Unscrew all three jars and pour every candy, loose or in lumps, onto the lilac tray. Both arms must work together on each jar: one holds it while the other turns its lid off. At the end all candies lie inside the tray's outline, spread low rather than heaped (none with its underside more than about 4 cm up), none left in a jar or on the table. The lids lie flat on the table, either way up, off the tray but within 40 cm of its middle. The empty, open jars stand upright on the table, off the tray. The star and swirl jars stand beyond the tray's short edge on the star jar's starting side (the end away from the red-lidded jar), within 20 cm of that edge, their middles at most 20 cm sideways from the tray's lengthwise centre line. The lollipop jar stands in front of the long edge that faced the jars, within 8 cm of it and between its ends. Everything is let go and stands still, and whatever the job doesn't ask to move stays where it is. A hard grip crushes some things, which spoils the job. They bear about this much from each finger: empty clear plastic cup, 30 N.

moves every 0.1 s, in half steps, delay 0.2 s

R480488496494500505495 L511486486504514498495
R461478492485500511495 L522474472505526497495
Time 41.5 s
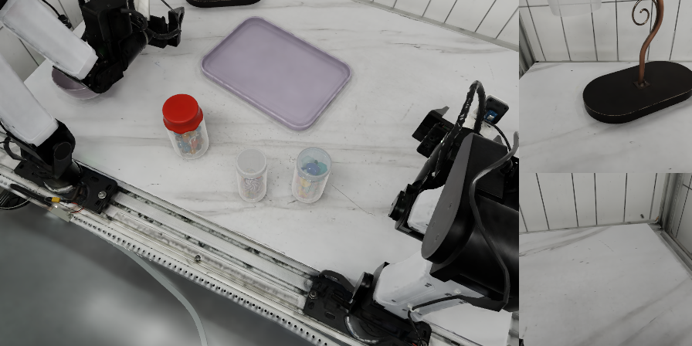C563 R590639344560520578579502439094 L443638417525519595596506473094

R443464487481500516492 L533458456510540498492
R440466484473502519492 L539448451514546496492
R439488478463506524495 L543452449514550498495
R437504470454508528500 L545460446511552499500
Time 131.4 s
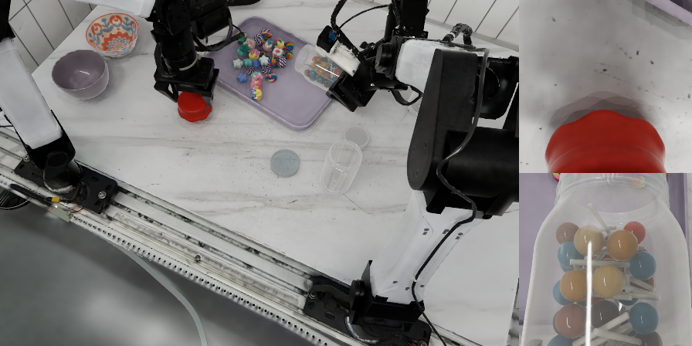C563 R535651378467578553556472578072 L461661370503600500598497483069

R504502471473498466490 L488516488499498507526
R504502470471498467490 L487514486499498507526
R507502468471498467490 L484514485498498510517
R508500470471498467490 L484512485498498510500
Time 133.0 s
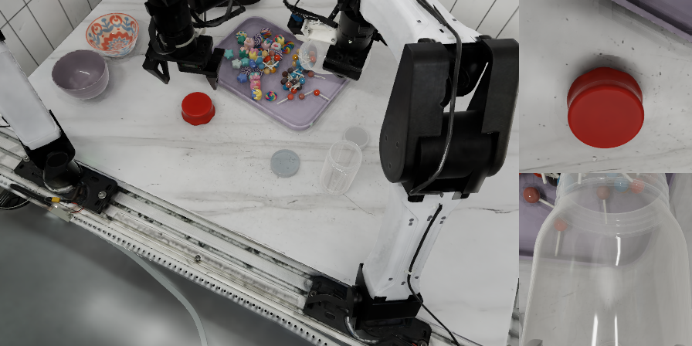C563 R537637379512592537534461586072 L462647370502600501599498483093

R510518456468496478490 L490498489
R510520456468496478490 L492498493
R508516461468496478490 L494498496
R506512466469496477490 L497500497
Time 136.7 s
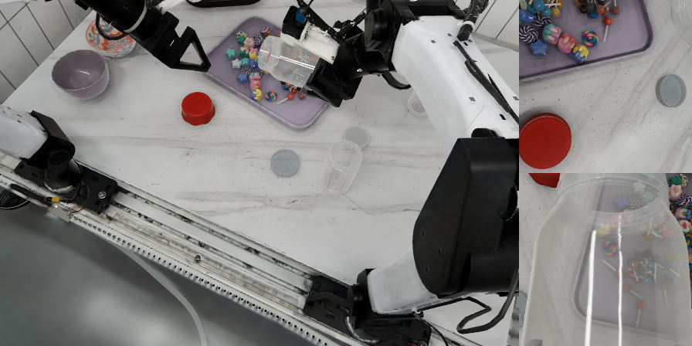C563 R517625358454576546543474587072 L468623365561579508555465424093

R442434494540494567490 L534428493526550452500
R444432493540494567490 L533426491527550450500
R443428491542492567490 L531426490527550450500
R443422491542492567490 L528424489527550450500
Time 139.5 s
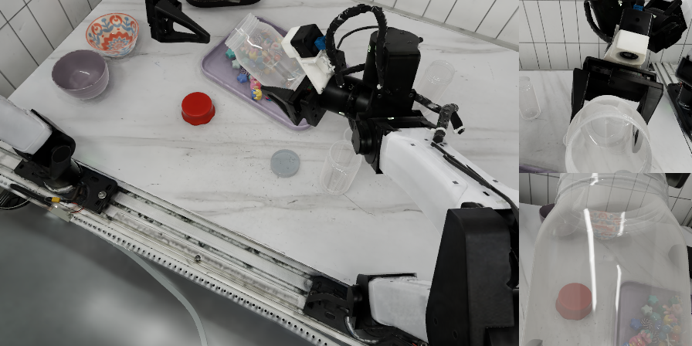C563 R502616352422523558555480581072 L483597360589517459459497409093

L501494502
L501494502
L501494502
L499496503
hold
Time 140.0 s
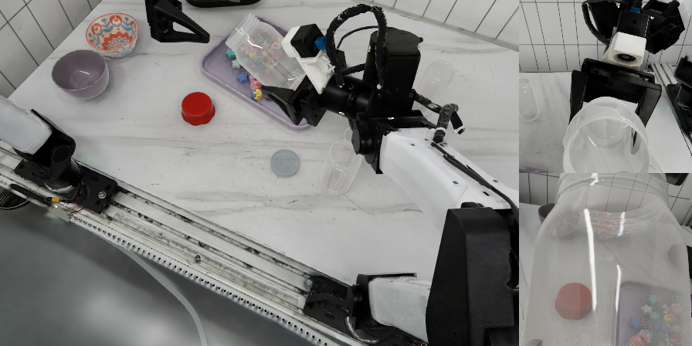C563 R502616352422523558555480581072 L483597360589517458458497409093

hold
hold
hold
hold
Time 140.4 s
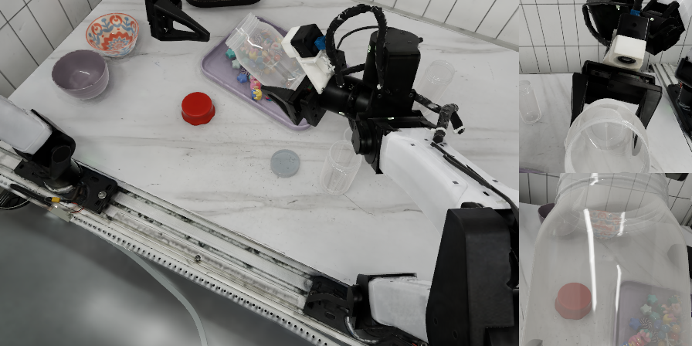C563 R502616352422523558555480581072 L483596360589516458458498409093

L523518487
R500500500 L545534477499498503500
L547540478
L549542486500494504500
L553540495502490504500
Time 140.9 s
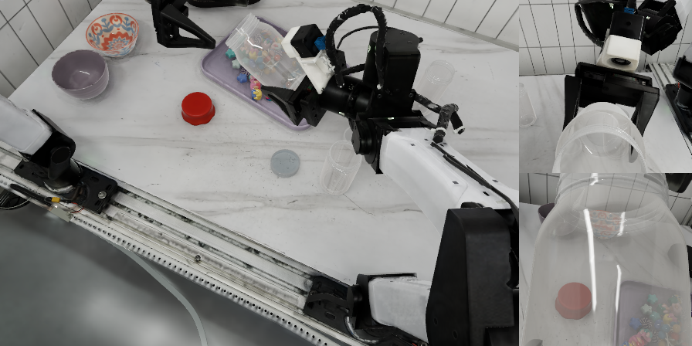C563 R502616352422523558555481581072 L487600355588517455455498411093

L551544496500490504500
L546544494499492503500
L529530504499490503491
L518518509498490501491
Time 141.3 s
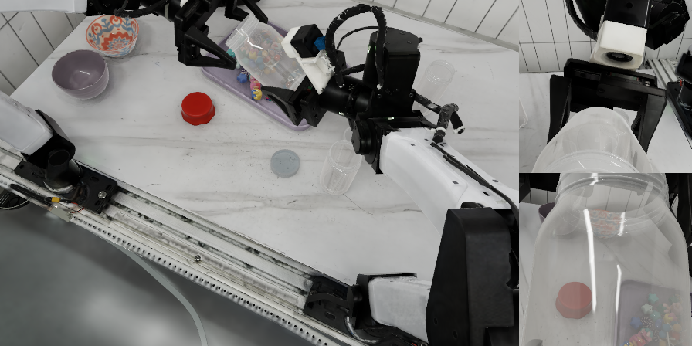C563 R502616352422523558555481581072 L494604353588518456455499411093

L509512509498492501482
L505514506499494503482
L503516503497496503482
L503516501497496503482
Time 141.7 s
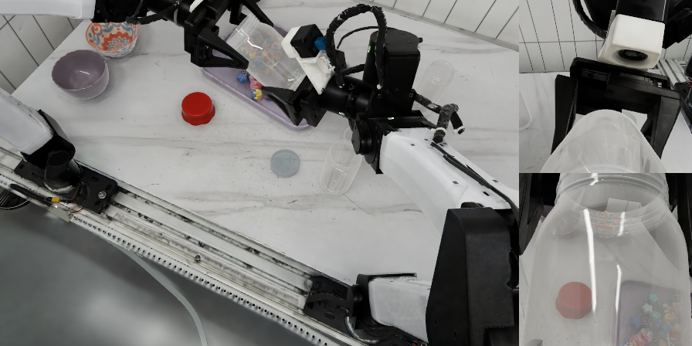C563 R502616352422523558555481581072 L496605353589518458458500409077

L503516501497496503491
L503514501497496503491
R501496502503500501522 L503512501497498503491
R501494502503502501522 L503510501
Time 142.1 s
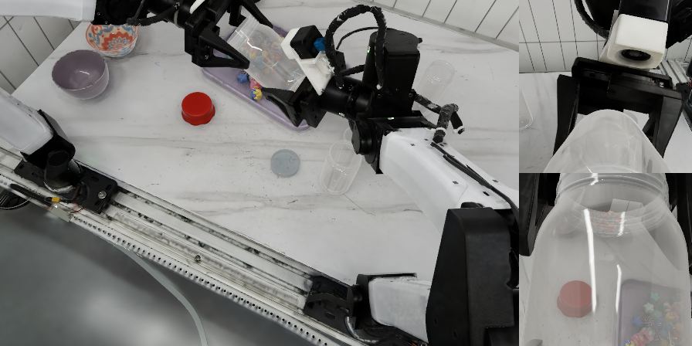C563 R502616351422524558554481582072 L496605353589518459458500409075

R521488488503500501515 L490506507502498514490
R540486473 L475494512507498521490
R563486455498504501500 L474500514513496527490
R569492444493504499500 L476514509517496532490
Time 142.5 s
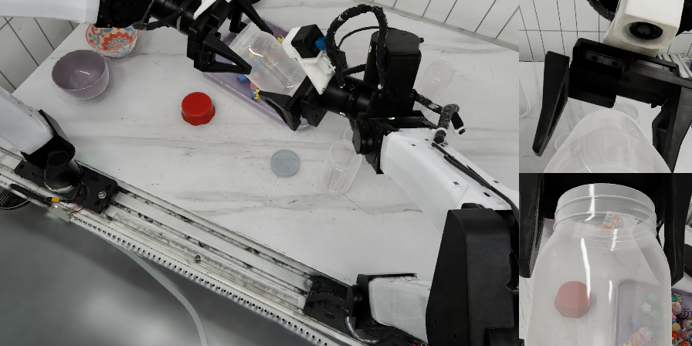C563 R503615352423523559556480581093 L496609353589523460460495408075

R555504448489502501500 L476530505514498531490
R555518452478510501500 L480546505515498537490
R559528457472518502500 L487556506519496540490
R543526465475514503500 L493544503514498531490
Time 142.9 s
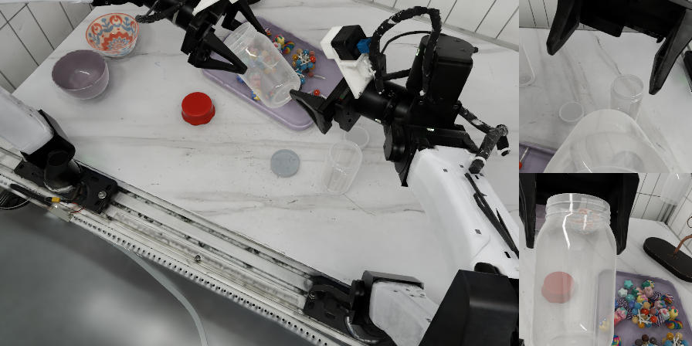C563 R516610347428522566562478575093 L494612355585539465464495407075

R545526468473520504500 L491548504517498532490
R554528473470526503500 L490550511519496535490
R572526475468536502500 L491556513521496541490
R579522476467542500500 L486562517523494545490
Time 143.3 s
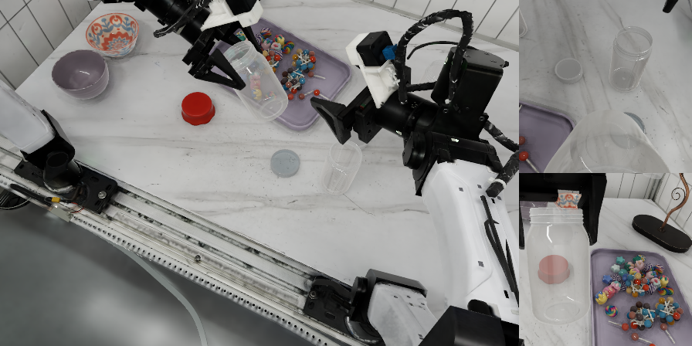C563 R525612343436528571571486569093 L493622356576557469467493406075

R576518478467542500500 L481566520522494547490
R576516478468542502500 L478566524522494547490
R552514483475528503500 L482540519517496532490
R545514483477526502500 L486534517514498525490
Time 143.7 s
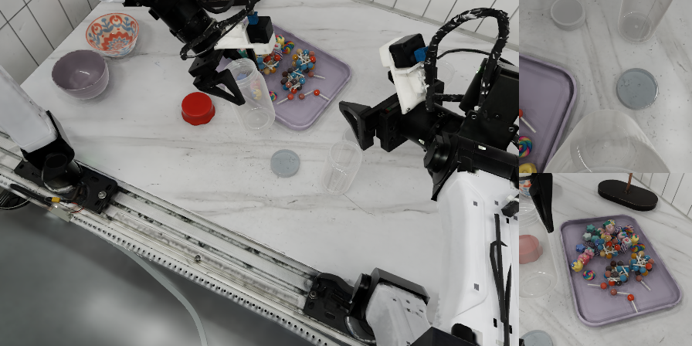C563 R538614341453538580584493553093 L491634357560577477472494404075

R538512482479522503500 L489528514513498518490
R542510485479524503500 L494530511510500517490
R535508486482520504500 L497528508509500515490
R519504489486512504500 L499522507505500511490
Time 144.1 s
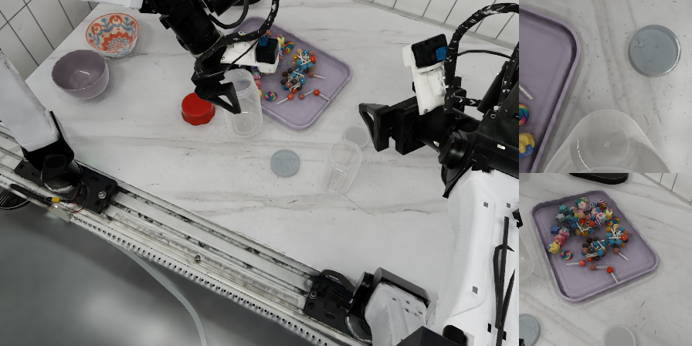C563 R546616340465546582591497541093 L488642359547587484475496403075

R509506491491506504500 L501514506504500505490
R501504493493502503500 L502510504
R500502496495502503500 L502510504501500502490
R500502496495502504500 L501516502
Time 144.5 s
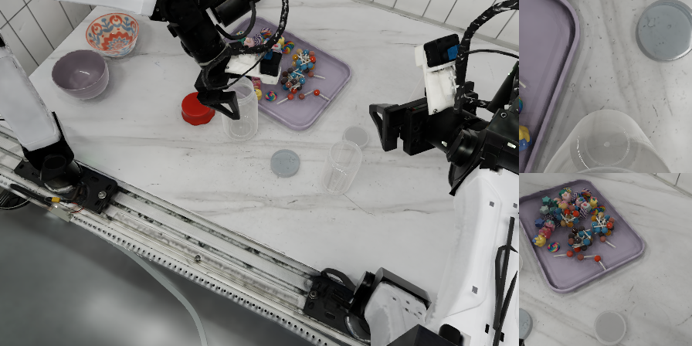C563 R549616339471550582594499535093 L488647359541590487475498403075

R498500496 L499520503
R498500496 L499524503
L498522501
L498522501
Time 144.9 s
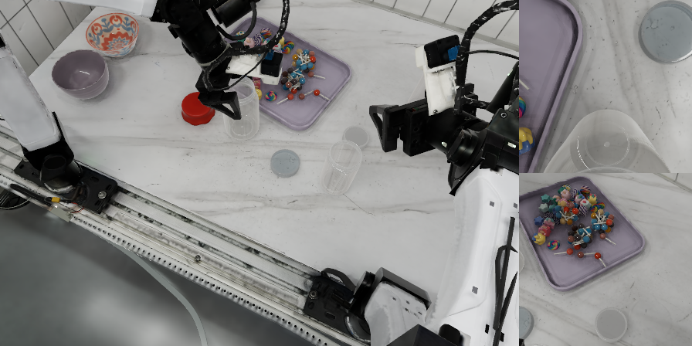C563 R549617338471551581594500534093 L488647359542590488475499403075

L496522500
L496522500
L496522500
L496522500
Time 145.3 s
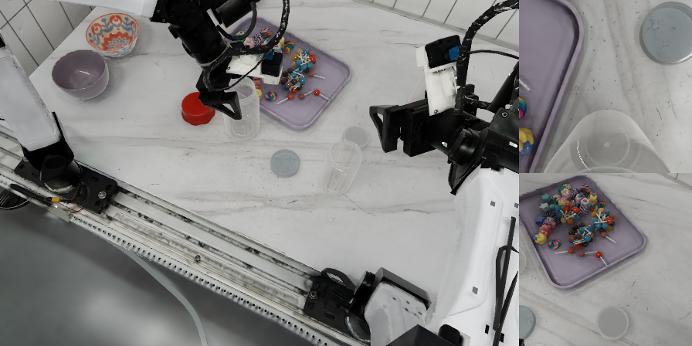C563 R550617338471551581594501533093 L488647359542590488475499403075

L496522500
L496522500
L496522500
L496522500
L496522500
L496522500
L496522500
L498510501498500505520
L500498500498500505520
L500496500498500505514
L502484499
L501444502
